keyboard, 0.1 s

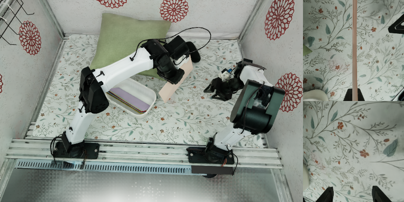R 288 756 461, -47 86 19, 81 51 -30, 54. L 110 664 473, 40 91 14, 71 -21 -67, 1. Camera 839, 0 87 49, 100 0 0

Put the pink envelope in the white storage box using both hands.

R> d8 r5 s3 l1 z19 L> a16 w1 e6 x1
